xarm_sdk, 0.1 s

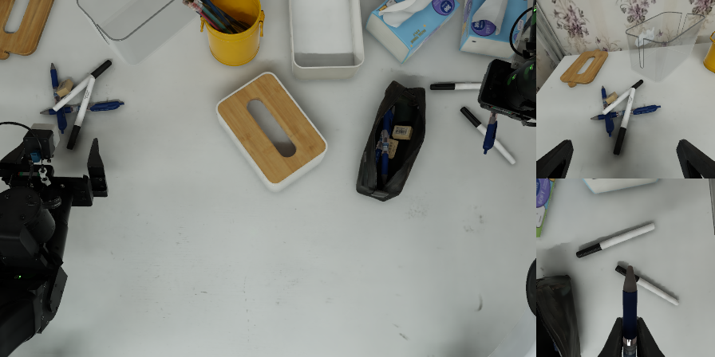R 455 -369 115, 18 -7 -98, -32 -95 0, 10. L 383 304 107, 93 5 -37, 0 -99 -13, 89. Camera 153 6 868, 23 -2 -97, 0 -100 2
right.set_servo_cartesian([455.3, -368.6, 115.1, 179.7, -11.0, -18.7])
right.set_gripper_position(95)
left.set_servo_cartesian([383.4, 304.0, 106.8, -160.3, -67.1, -18.0])
left.set_gripper_position(850)

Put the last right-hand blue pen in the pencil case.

right.set_servo_cartesian([455.8, -366.2, 114.0, 179.7, -10.8, -18.6])
right.set_gripper_position(45)
left.set_servo_cartesian([383.4, 304.0, 107.0, -160.3, -67.1, -18.0])
